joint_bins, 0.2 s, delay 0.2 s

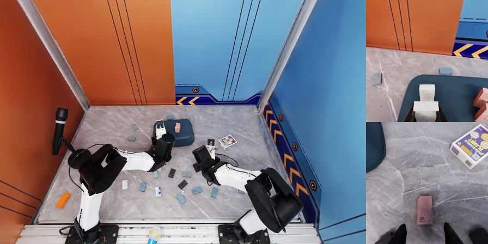R joints 34 86 35 -4 28 33, 321 -188 57, 69 -11 -71, -15 -99 0, 43. L joints -44 120 64 35 -53 -16, 453 50 127, 96 17 -20, 18 -98 0, 21. Camera -126 -65 872, 65 0 -76, 0 -100 -1

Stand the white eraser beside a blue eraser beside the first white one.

126 139 127 140 126 126 118 130 132 129 131 130 129 26
